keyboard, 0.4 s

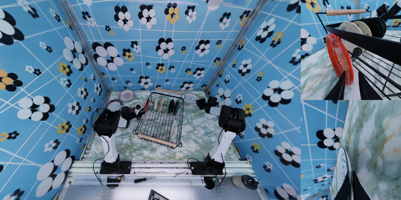R 476 752 601, -15 52 84, 31 83 -46, 6. L -62 723 468, 81 21 54, 54 9 -84, 29. Camera 798, 0 77 64, 100 0 0

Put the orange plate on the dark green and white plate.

R> f15 s1 x6 L> f1 s1 e1 x14
